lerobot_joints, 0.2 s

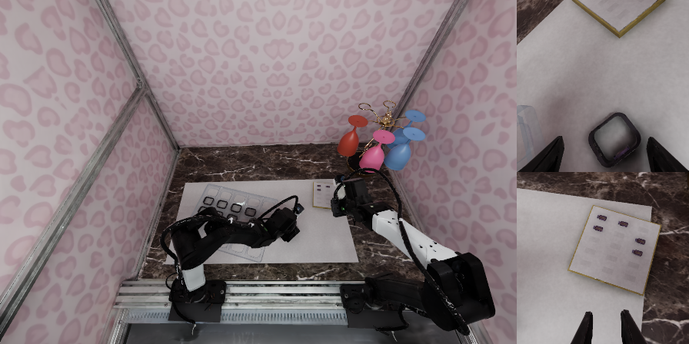R joints 16 72 42 -24 2 3, 315 -222 107, 57 12 -81, 21 -98 0, 27. L joints -57 104 47 11 -16 1, 269 -34 36, 57 -41 -71, -72 -67 -19, 75. Camera -117 36 887, 60 6 -79, 4 -100 -5
{"right_j1.pos": 15.6, "right_j2.pos": 72.2, "right_j3.pos": 42.1, "right_j4.pos": -23.7, "right_j5.pos": 2.2, "right_j6.pos": 3.2, "right_grip.pos": 28, "left_j1.pos": -57.2, "left_j2.pos": 103.8, "left_j3.pos": 46.6, "left_j4.pos": 10.9, "left_j5.pos": -15.7, "left_j6.pos": 0.6, "left_grip.pos": 80}

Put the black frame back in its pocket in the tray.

{"right_j1.pos": 15.6, "right_j2.pos": 72.2, "right_j3.pos": 42.1, "right_j4.pos": -23.7, "right_j5.pos": 2.2, "right_j6.pos": 3.2, "right_grip.pos": 31, "left_j1.pos": -52.6, "left_j2.pos": 102.7, "left_j3.pos": 53.4, "left_j4.pos": -0.9, "left_j5.pos": -1.7, "left_j6.pos": 15.6, "left_grip.pos": 81}
